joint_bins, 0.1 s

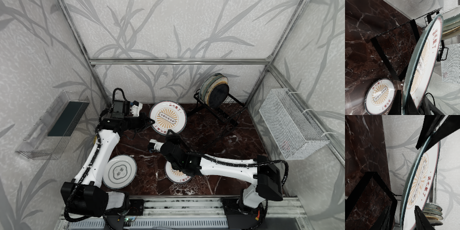R joints 70 96 72 -3 55 -60, 284 69 265, 95 20 -26, 28 -7 96, 34. L joints -7 77 77 -46 38 -35, 337 159 294, 47 -67 -57, -2 -66 75, 5. Camera -115 58 897, 64 0 -77, -1 -100 0

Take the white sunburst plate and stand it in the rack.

128 128 128 128 128 128 80 128 128 128 128 128 128 0
